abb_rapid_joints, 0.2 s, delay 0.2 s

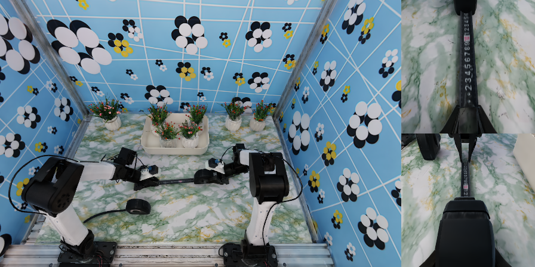R joints 3 114 61 -41 -60 -94, 307 -145 41, -7 86 -50, 100 8 -1, 42. L joints -17 103 44 -9 44 60, 282 96 15, 5 -74 -67, -100 -7 1, 22. Camera -101 -96 873, 62 -1 -78, 2 -100 3
T_ROB_R: MoveAbsJ [3.2,114.3,61.4,-40.9,-59.9,-94.1], vmax, fine, tool0;
T_ROB_R: g_MoveTo 42.5;
T_ROB_L: MoveAbsJ [-16.6,103.2,44.3,-8.9,43.9,59.8], vmax, fine, tool0;
T_ROB_L: g_MoveTo 21.7;

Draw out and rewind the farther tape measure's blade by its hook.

T_ROB_R: MoveAbsJ [3.2,114.3,61.3,-40.8,-60.0,-94.1], vmax, fine, tool0;
T_ROB_R: g_MoveTo 0.0;
T_ROB_L: MoveAbsJ [-6.3,99.6,42.5,-20.1,45.6,72.8], vmax, fine, tool0;
T_ROB_L: g_MoveTo 0.0;
